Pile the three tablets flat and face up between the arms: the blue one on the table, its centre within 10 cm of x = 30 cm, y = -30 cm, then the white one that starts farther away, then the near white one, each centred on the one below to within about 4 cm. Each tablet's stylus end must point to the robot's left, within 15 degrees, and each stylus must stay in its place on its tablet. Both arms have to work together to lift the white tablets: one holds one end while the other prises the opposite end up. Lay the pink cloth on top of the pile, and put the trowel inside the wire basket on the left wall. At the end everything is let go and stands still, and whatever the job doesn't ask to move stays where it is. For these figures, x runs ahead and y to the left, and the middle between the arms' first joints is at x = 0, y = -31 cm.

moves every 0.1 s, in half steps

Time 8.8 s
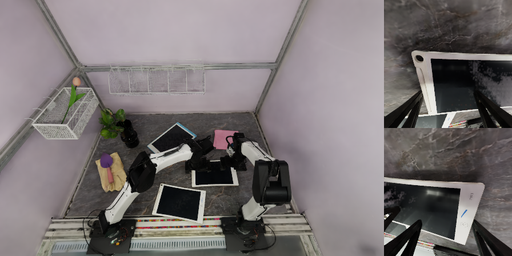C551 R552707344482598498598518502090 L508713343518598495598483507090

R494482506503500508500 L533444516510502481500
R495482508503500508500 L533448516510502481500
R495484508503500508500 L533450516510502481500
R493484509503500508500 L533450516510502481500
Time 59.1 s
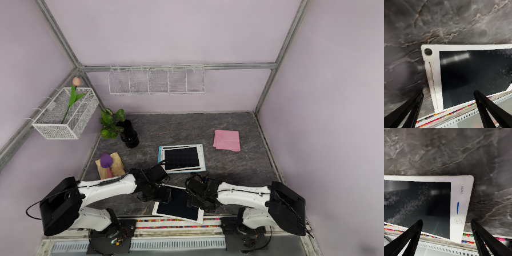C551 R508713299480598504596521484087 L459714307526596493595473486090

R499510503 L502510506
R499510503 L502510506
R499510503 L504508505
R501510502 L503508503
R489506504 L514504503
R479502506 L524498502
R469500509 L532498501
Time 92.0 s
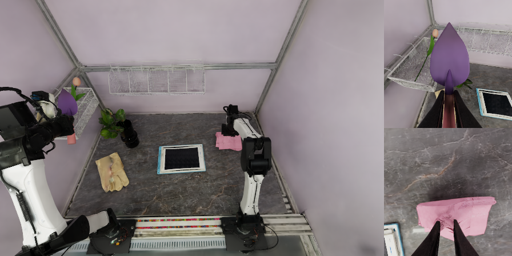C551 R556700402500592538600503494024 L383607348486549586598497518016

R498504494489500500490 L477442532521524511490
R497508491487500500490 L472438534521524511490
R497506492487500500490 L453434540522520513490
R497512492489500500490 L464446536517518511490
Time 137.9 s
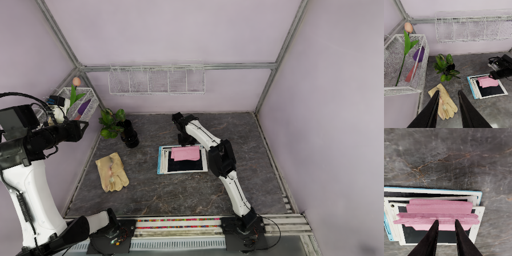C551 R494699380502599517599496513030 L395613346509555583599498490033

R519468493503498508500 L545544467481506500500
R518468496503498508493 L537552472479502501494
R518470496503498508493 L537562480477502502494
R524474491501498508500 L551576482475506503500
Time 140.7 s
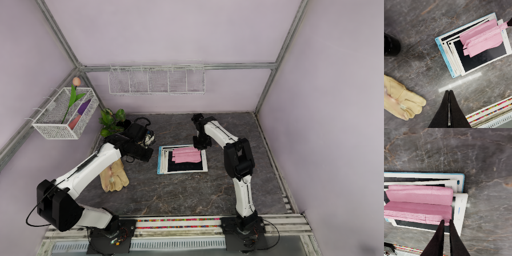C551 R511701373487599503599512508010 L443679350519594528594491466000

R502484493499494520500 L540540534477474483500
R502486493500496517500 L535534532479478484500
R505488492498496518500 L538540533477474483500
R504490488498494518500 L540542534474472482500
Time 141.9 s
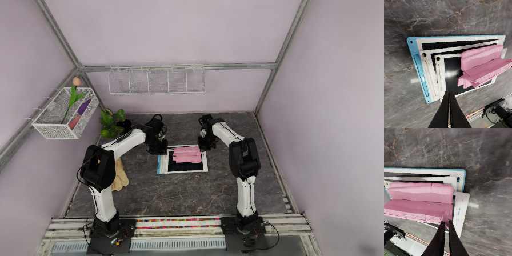C551 R514703372470595498595530507008 L460700365534594505594465503000

R504508488498496507493 L506528504485488495500
R502518487499496504493 L499526498490492497500
R502528487 L497532497494494500500
R502526487 L495534493492496501500
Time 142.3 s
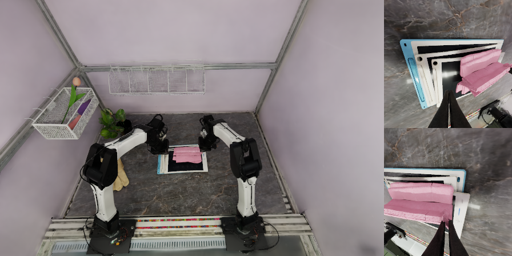C551 R514703372467594499594533507008 L462702367537593505592462506000

R502534487496496501493 L494542489491496503500
R500540489496496499493 L493542488489496504500
R502546487496496499493 L493542488489496504500
R503546486493496498493 L493536486489496504500
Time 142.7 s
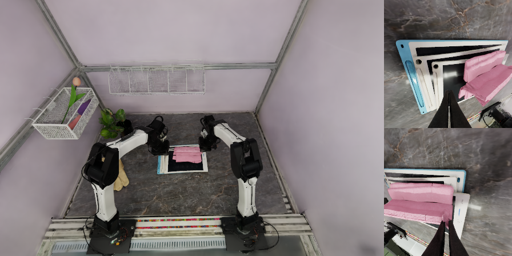C551 R515703372466594500594534507008 L462706368537593505592462507000

R503552486493496498493 L493536486491498503500
R503558486492496496493 L492538484491498503500
R503560486492496496493 L492536484491498503500
R503562484492494496493 L492534484489498504500
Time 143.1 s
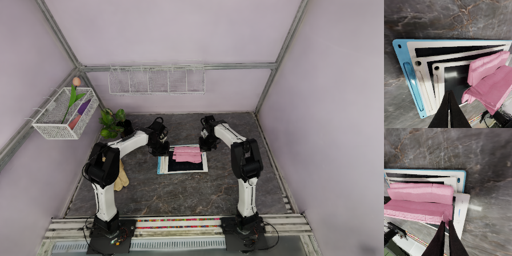C551 R515703372465594501593535507008 L462708367538593505592462507000

R503564484492494496493 L491530486489498504500
R503564484492494495493 L493528486489498504500
R503564484492494495493 L492526484491498503500
R503564484490494495493 L490522484491498503500
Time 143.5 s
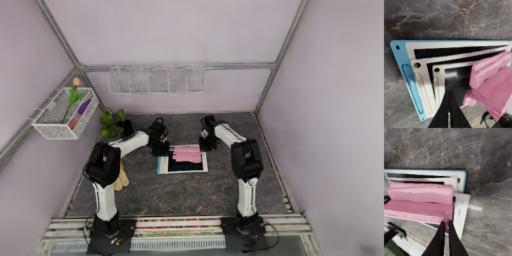C551 R515703372464593501593536507008 L462709368538593505592462507000

R503564484490494495493 L490522484491498503500
R503564484490494495493 L492518484491498503500
R503564484490494495493 L492518484489498504500
R503564484490494495493 L492518484491498503500
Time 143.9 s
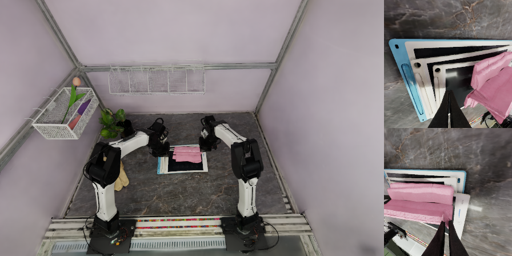C551 R515703372464593501593536507008 L462710367537593505592462508000

R503564484490494495493 L493514486491498503500
R503564484490494495493 L493508488492498503500
R503564484490494495493 L495504493
R503564484490496495493
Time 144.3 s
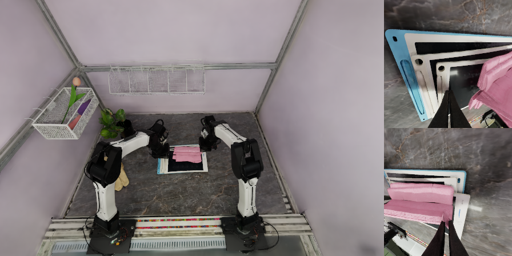C551 R515703372464593501593536507008 L461712366536593501593464510000

R503564484490496495493
R503564484490496495493
R500500500500500500493 L500500500
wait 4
R499502503500500500520
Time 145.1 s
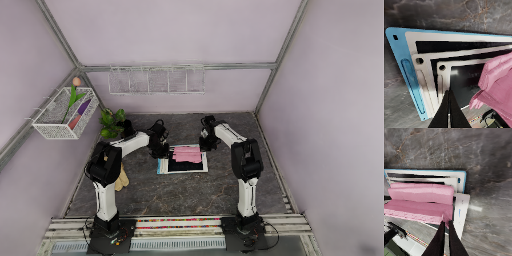C551 R515703372464593501593536507009 L461712365536593501593464510000

R499502503500500500520
R500502500500500500516
hold
hold
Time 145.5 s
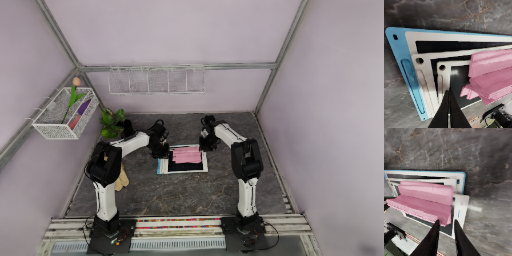C551 R515703373465594502593535507027 L461712365536593501593464510000

hold
R499502498500500500511
R499502498500500500511
R499502498500500500506
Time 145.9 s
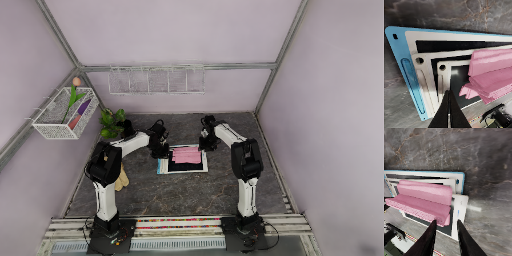C551 R515704373465594502594535507037 L461712365536593501593464510000

hold
R499502496
R499502496
R499492496
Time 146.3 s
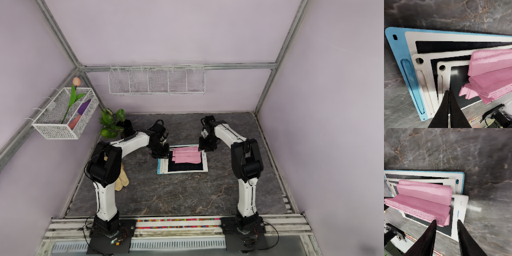C551 R515704373465594502594535507038 L461712365536593501593464510000

R499480498
R502464499
R504448499
R518440496
R531442493
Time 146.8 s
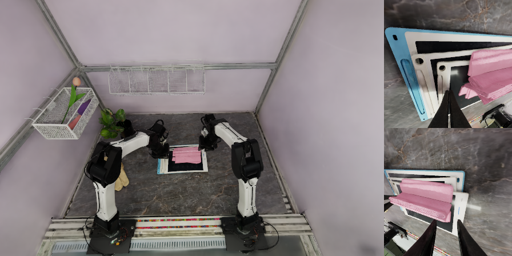C551 R515701372466594500594534507038 L461712365536593501593464510000

R536452487
R535454491505498502500
R529458492506496504500
R523468487505496502500
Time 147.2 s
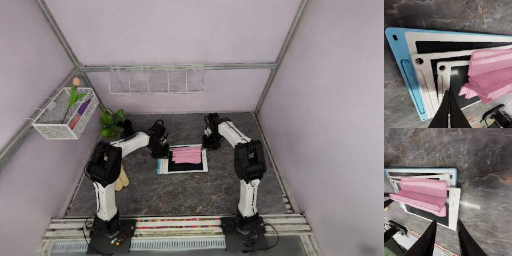C551 R519699372466594501594534506038 L461712365536593501593464510000

R522474485503496503500
R521472486503496503500
R518470491506496504500
R512468493506496504500
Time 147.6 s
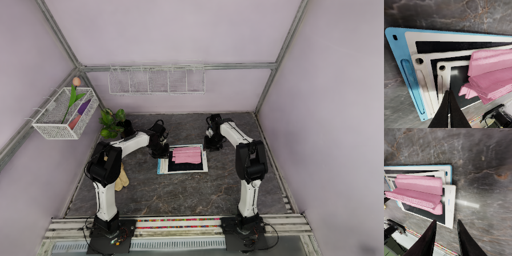C551 R522699370466594500594534506038 L461712365536593501593464510000

R506468494506496504500
R502468495506498504500
R502470495506498504500
R502470495506498504500
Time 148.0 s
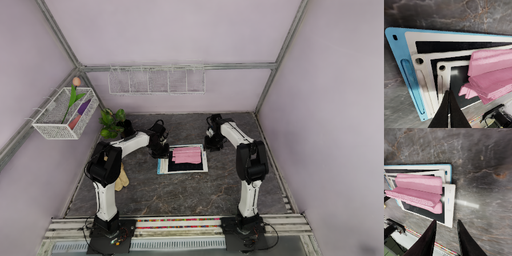C551 R523698370466594500594534507038 L461712365536593501593464510000

R503472497504498505500
R501484497
R501496497
hold
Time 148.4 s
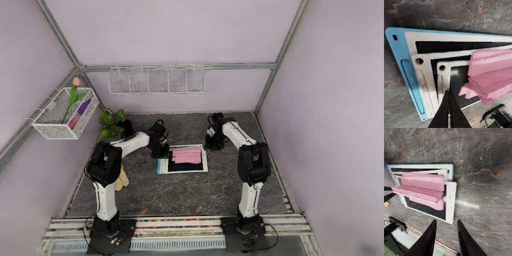C551 R523695369464593501593535508038 L461712365536593501593464510000

hold
hold
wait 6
R499504498501502496491 L501500497499502504500
R502506493498502490491 L504500494499502509500
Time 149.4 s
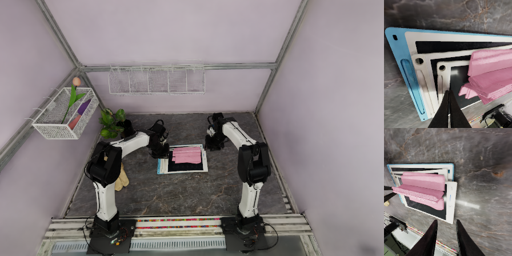C551 R523695369464593501593535508032 L461712365536593501593464510000

R503512484498504482479 L506498494498504513500
R506518475497504474484 L505498496500504517500
R498526467495504470479 L509496497500506517500
R497534463495506470486 L506500498499504520500
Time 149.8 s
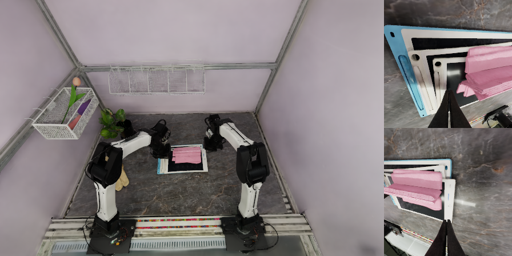C551 R522698367473596500596527508001 L462710364531595501595469508000

R488544472497508475500 L502506495497504520500
R480550486500508483500 L501508496497504520500
R482540498503506490500 L498508494498502518500
R487540505504506494500 L497508499498502513500
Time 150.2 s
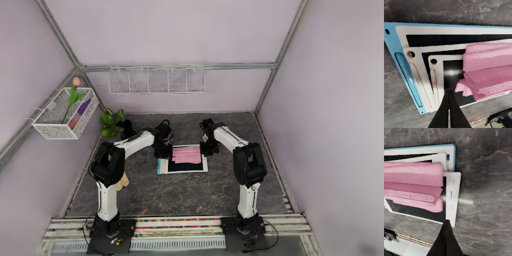C551 R519702363479598498597521507000 L463710363526597499596474506000

R495546504502506493500 L498510501499500509500
R496550501500504494500 L499510503498500507500
R496552501500504494500 L501512504498500507500
R497548499498502494500 L503514503498500507500
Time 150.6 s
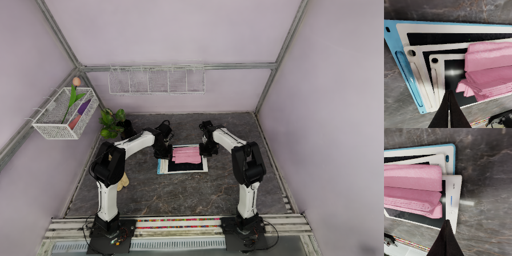C551 R518706364479598500598521506000 L463711363524597499597476507000

R497544499498502494500 L504514505500500506500
R497536499498502494500 L504512505
R497534497498502494500 L504512505
R494528494498502494500 L508512505
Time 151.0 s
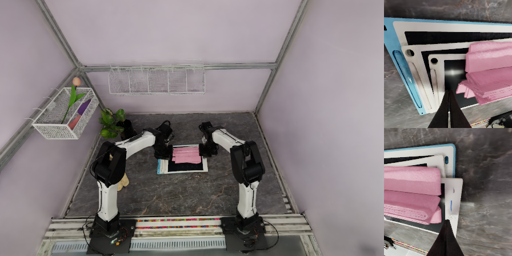C551 R518708364478598501598521506000 L463712363524597499597477507000

R491528493497502492500 L513510506
R488526491497502492500 L517510507
R489526493497502492500 L518508508
R490522495497502492500 L517506511
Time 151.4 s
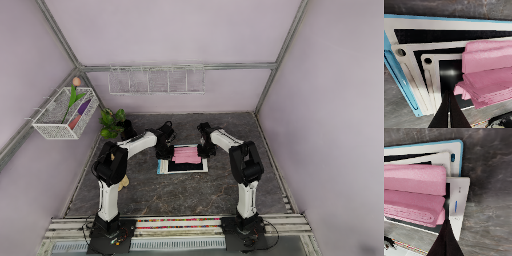C551 R516709364479598500597521506000 L465712363523597498597477507000

R492520496498504494500 L514504510
R496520499498504494500 L509506507
R498518501500504494500 L505506507
R498518501500502494500 L502506506
